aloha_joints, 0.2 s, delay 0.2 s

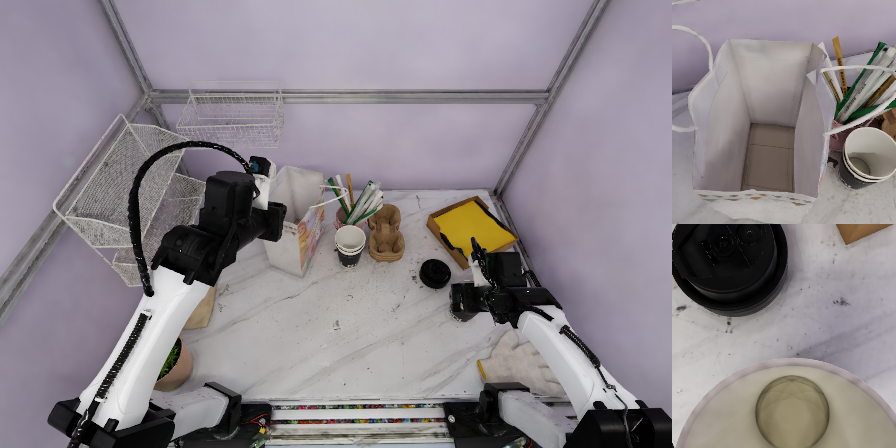R joints -1 60 40 -40 0 0, 262 -298 109, 49 1 -87, 2 -100 0, 92. L joints -24 71 91 -52 -6 -4, 329 182 374, 81 -23 -54, -27 -96 1, 41. Camera -119 58 876, 63 -1 -78, -1 -100 0
[-0.415, 1.242, 1.580, -0.902, -0.112, -0.071, 0.44, -0.009, 1.055, 0.700, -0.694, -0.002, -0.009, 1.00]

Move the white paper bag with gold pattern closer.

[-0.415, 1.278, 1.610, -0.909, -0.095, -0.049, 0.43, -0.012, 0.944, 0.777, -0.884, -0.014, -0.011, 1.00]
